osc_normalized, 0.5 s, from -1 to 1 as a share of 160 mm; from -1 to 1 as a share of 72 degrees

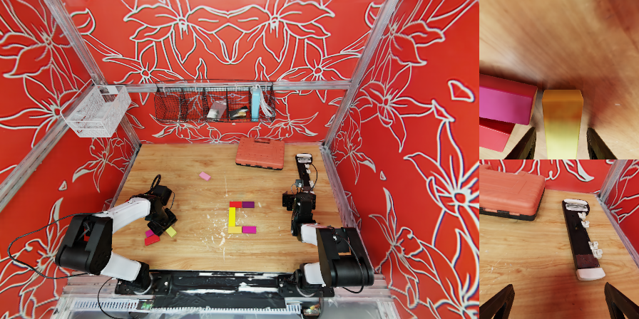R 353 -324 86, 88 -16 -44, -11 -98 15, 93. L 214 266 16, 0 0 -100, 77 -64 0, 49. Camera -121 -82 899, 64 3 -77, 1 -100 -2

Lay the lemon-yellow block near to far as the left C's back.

[0.000, 0.000, 0.000, 0.000, 0.000, 0.000, -1.00, -0.004, 0.000, -0.002, 0.001, 0.002, -0.003, 0.68]
